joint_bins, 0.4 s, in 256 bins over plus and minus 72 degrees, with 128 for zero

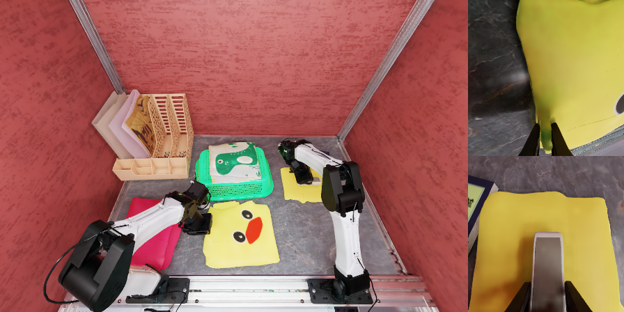R joints 14 135 108 -73 36 105, 423 -294 48, 1 -60 -80, -100 -3 1, 30. L joints -26 83 42 -45 17 -23, 186 159 37, -6 -30 -95, -4 -95 30, 9. Camera -54 59 797, 63 -1 -77, 0 -100 1

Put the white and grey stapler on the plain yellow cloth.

128 128 127 129 128 128 69 159 127 125 119 129 160 0
